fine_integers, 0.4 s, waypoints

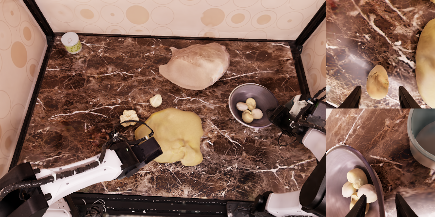R 338 -412 57, 63 12 -77, -45 -75 -49, 45. L 172 123 42, 24 13 -96, 50 -87 0, 56. Camera -2 8 866, 42 -1 -91, -1 -100 0
33823,-41192,5717,-25206,8850,-8426,4481,17223,12321,4159,-29455,-7814,-4099,5589

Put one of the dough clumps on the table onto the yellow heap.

32305,-41565,7882,-25305,8752,-8603,4506,17381,12753,1735,-29491,-7781,-4148,5566
